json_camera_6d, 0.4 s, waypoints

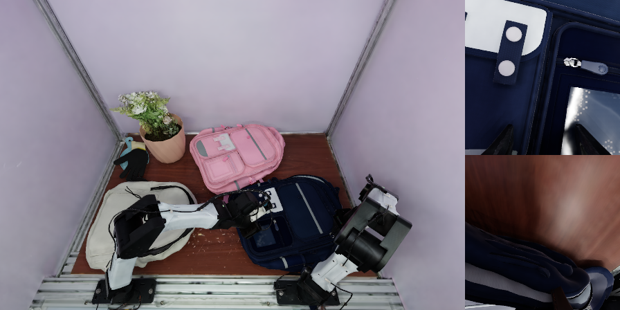R 391 291 824, -22 67 71, 20 74 -64, 10. L 88 264 860, 53 35 77, 39 71 -59, 57. Camera 876, -1 -64 -77
{"right": {"position": [0.391, 0.291, 0.824], "rotation": [0.955, -0.002, 0.298, 0.201, 0.741, -0.641], "gripper": 0.010}, "left": {"position": [0.088, 0.264, 0.860], "rotation": [0.750, -0.616, -0.240, 0.393, 0.707, -0.588], "gripper": 0.057}}

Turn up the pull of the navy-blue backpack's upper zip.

{"right": {"position": [0.388, 0.289, 0.821], "rotation": [0.980, -0.137, 0.144, 0.198, 0.743, -0.640], "gripper": 0.000}, "left": {"position": [0.077, 0.289, 0.872], "rotation": [0.793, -0.583, -0.178, 0.380, 0.702, -0.602], "gripper": 0.056}}
